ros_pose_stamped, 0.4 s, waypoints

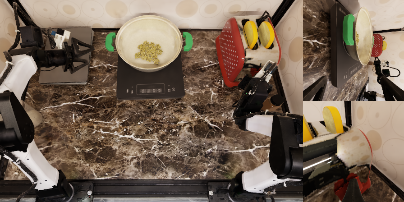R 421 -425 134, 82 -53 -20, -54 -84 -2, 0. L 474 236 180, 39 -81 -44, 2 -47 88, 92. Camera -6 -8 847, 40 0 -92, 0 -100 -1
right_pose: {position: {x: 0.4207, y: -0.4251, z: 0.1342}, orientation: {x: 0.742, y: -0.225, z: 0.608, w: 0.172}}
right_gripper: {position: 0.0000}
left_pose: {position: {x: 0.4738, y: 0.2361, z: 0.1805}, orientation: {x: 0.842, y: 0.110, z: 0.166, w: 0.501}}
left_gripper: {position: 0.0917}

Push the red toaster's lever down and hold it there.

right_pose: {position: {x: 0.4140, y: -0.4206, z: 0.0995}, orientation: {x: 0.763, y: -0.216, z: 0.587, w: 0.165}}
left_pose: {position: {x: 0.4737, y: 0.2360, z: 0.1806}, orientation: {x: 0.842, y: 0.109, z: 0.166, w: 0.501}}
left_gripper: {position: 0.0927}
